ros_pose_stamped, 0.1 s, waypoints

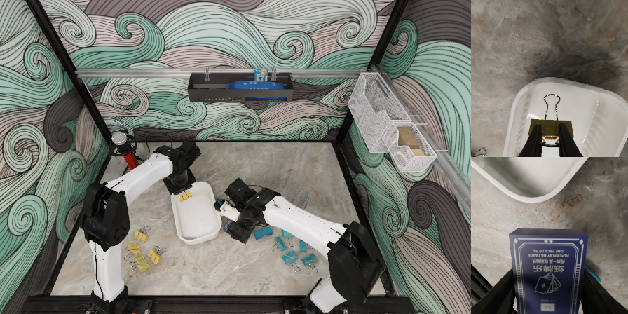R 227 -69 115, 15 25 -96, 85 -52 -1, 58. L 391 151 109, 21 12 -97, 55 -84 2, 19. Camera -134 -60 893, 66 0 -75, 0 -100 0
right_pose: {position: {x: 0.2270, y: -0.0690, z: 0.1154}, orientation: {x: -0.863, y: -0.483, z: -0.126, w: 0.073}}
right_gripper: {position: 0.0576}
left_pose: {position: {x: 0.3907, y: 0.1508, z: 0.1093}, orientation: {x: -0.951, y: -0.284, z: -0.119, w: 0.026}}
left_gripper: {position: 0.0188}

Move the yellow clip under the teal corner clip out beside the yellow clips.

right_pose: {position: {x: 0.2474, y: -0.0452, z: 0.1189}, orientation: {x: -0.872, y: -0.467, z: -0.131, w: 0.071}}
right_gripper: {position: 0.0166}
left_pose: {position: {x: 0.3831, y: 0.1546, z: 0.1737}, orientation: {x: -0.952, y: -0.285, z: -0.105, w: 0.042}}
left_gripper: {position: 0.0000}
